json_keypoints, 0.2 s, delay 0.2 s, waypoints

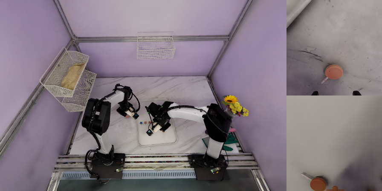R 193 -22 55, 2 1 -100, 76 65 2, 16. L 297 222 53, -1 1 -100, -80 60 1, 30. Camera -154 78 861, 61 2 -79, 2 -100 -1
{"right": {"points": [191.0, -23.0, 175.3, 179.5, -33.5, 55.0, 206.6, -10.2, 55.7]}, "left": {"points": [297.9, 221.2, 173.1, 277.1, 237.3, 53.4, 317.2, 207.3, 52.9]}}

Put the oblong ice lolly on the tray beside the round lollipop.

{"right": {"points": [182.9, -7.5, 179.3, 175.3, -22.1, 59.4, 190.3, 6.1, 59.3]}, "left": {"points": [298.8, 220.5, 173.6, 277.4, 236.9, 54.0, 317.7, 207.5, 53.2]}}
